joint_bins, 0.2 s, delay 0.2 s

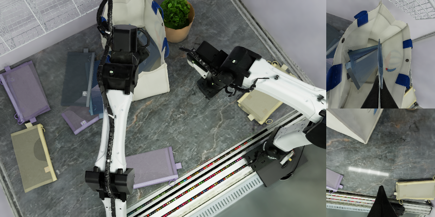R joints 24 88 78 -70 3 13, 287 -188 167, 18 3 -98, 17 -99 0, 0. L joints -36 132 144 -59 -3 -43, 486 -30 243, 55 -35 -75, 1 -90 43, 3. Camera 102 87 1010, 22 -13 -97, -51 -86 0

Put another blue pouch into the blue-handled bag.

128 128 128 128 128 128 0 128 128 129 127 128 128 58
